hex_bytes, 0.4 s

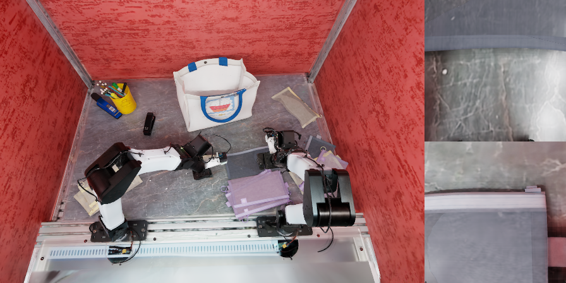R 236 916 393, -16 91 37, 98 9 20, 91. L -20 920 347, 43 90 9, 21 0 -98, 45. Camera 934, -1 88 47, 100 1 0

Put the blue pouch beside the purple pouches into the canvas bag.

7C75E182F80D8097EF0817FF7FC7FD80080080083A
